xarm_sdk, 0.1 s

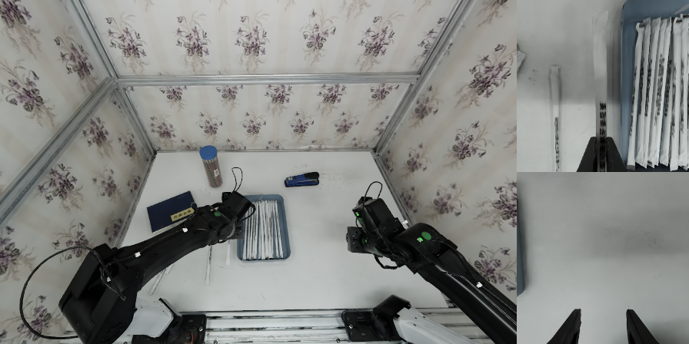R 204 -245 166, 46 -4 -89, -9 -100 0, 40. L 274 147 89, 40 2 -91, 4 -100 0, 7. Camera -60 51 789, 65 -1 -76, -2 -100 0
right.set_servo_cartesian([203.5, -244.8, 165.6, 179.9, -27.5, -5.1])
right.set_gripper_position(374)
left.set_servo_cartesian([274.5, 147.3, 89.4, -179.9, -23.9, 2.0])
left.set_gripper_position(68)

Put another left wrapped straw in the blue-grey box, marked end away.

right.set_servo_cartesian([203.6, -244.8, 165.4, 179.9, -27.4, -5.1])
right.set_gripper_position(378)
left.set_servo_cartesian([312.2, 104.3, 80.6, -179.5, -23.7, 2.2])
left.set_gripper_position(55)
